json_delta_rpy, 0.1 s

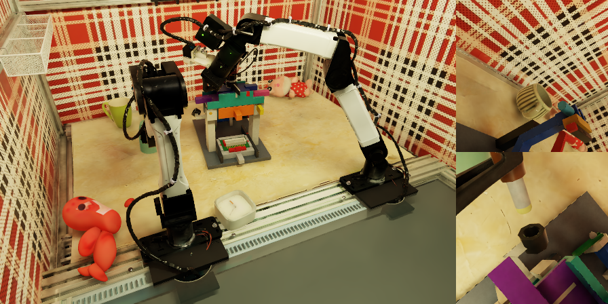R 331 109 251, 56 25 -79, 65 -73 22, 0. L 418 200 194, 86 -51 -4, -29 -55 79, 22. Camera -517 394 640, 75 -32 -58, -39 -92 0

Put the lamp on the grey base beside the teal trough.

{"left": {"position": {"x": -0.6, "y": -1.7, "z": -1.5}, "grip": 0.00}}
